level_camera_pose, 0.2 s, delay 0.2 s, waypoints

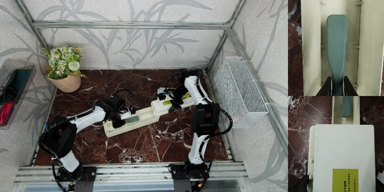R 154 836 480, -49 85 -18, -34 0 94, 85. L -104 936 412, 32 94 13, 36 0 -93, 20. Camera 991, 2 84 54, 100 -3 0
R539709370451585482466500594085 L474734353532594513536500407020

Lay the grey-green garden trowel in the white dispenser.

R538709370452586482466501594045 L473739351531595511537499407000
